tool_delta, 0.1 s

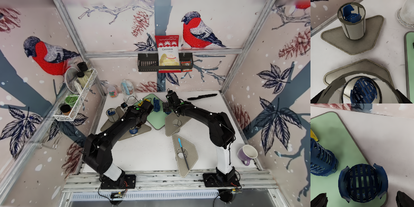R 99 752 615, -13 70 70, 98 0 18, 80. L -184 690 452, -53 71 46, 68 3 74, 75. Camera 880, -2 76 65, 100 2 0

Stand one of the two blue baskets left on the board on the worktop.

R500497534501500501499 L482506526498501496495
